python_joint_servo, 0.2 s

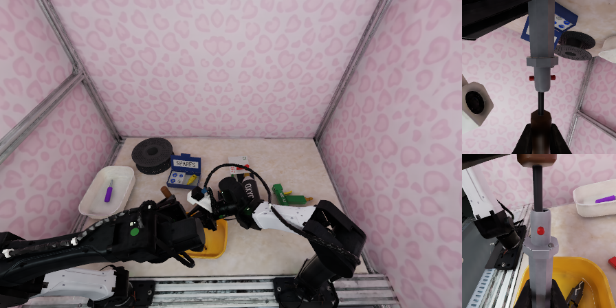R joints 48 92 47 21 -50 -3, 179 89 177, -18 95 -27, 96 10 -27, 17. L joints -77 70 70 -76 -63 87, 194 130 285, 89 10 -44, -24 93 -28, 18. Camera -105 -28 828, 66 -4 -75, -2 -100 3
right.servo_j([0.843, 1.610, 0.820, 0.371, -0.865, -0.045])
right.gripper.move(0.017)
left.servo_j([-1.347, 1.223, 1.227, -1.330, -1.104, 1.522])
left.gripper.move(0.018)

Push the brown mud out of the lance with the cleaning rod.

right.servo_j([0.843, 1.609, 0.816, 0.350, -0.865, -0.044])
right.gripper.move(0.000)
left.servo_j([-1.307, 1.205, 1.297, -1.371, -1.103, 1.615])
left.gripper.move(0.000)
